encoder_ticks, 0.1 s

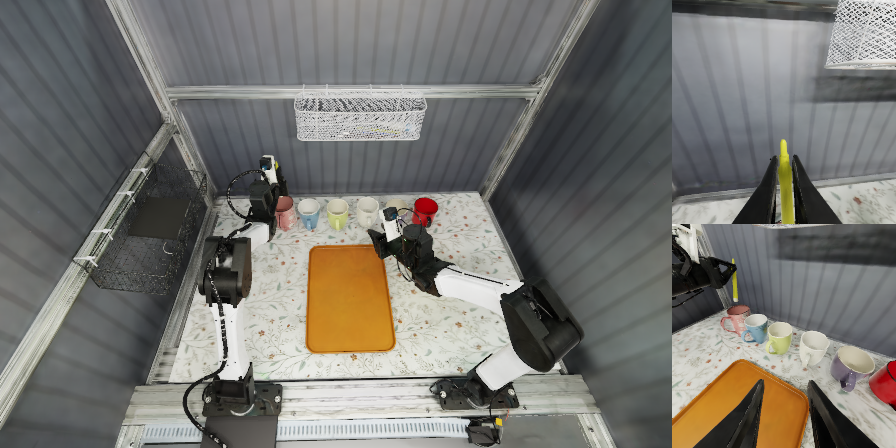R joints 29 91 48 27 2 0, 416 -73 201, 85 45 -29, 47 -89 0, 42. L joints -5 125 86 44 0 0, 641 250 255, 99 -9 7, -9 -100 0, 12. Camera -124 61 901, 63 -1 -78, -2 -100 -1
2383,3086,2592,2355,2074,2045,42,1995,3469,3021,2550,2050,2044,12

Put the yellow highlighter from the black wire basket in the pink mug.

2383,3086,2592,2355,2074,2045,42,1999,3516,2935,2674,2053,2044,10
